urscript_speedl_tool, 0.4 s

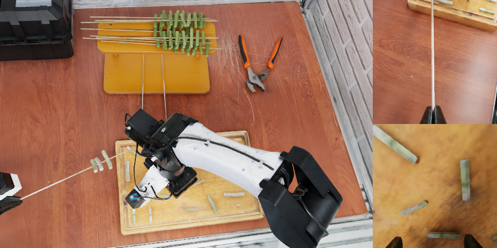R 44 821 218, 4 100 -6, -69 7 72, 59. L -280 768 149, 62 71 33, 48 0 -88, 1. Camera 872, 9 91 40, 99 -10 0

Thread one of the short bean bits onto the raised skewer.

speedl(in_tool([0.000, -0.002, 0.002, 0.00, 0.01, 0.00]), a=5) # right
rq_move(85) # right
speedl(in_tool([0.000, 0.000, 0.000, 0.00, 0.00, 0.00]), a=5) # left
rq_move(255) # left
